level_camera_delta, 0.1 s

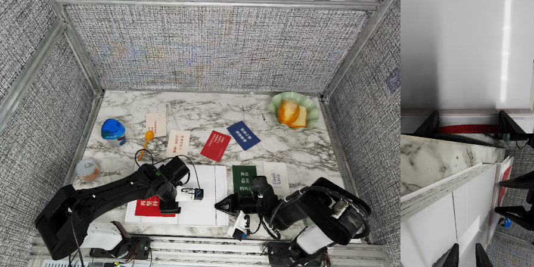R 70 892 275, -90 44 8, -44 -90 3, 18. L -82 878 285, 25 97 0, -2 0 -100, 61. Camera 933, 0 83 56, 100 0 0

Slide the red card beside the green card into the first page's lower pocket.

R506509500497503496502 L480497495499501505501
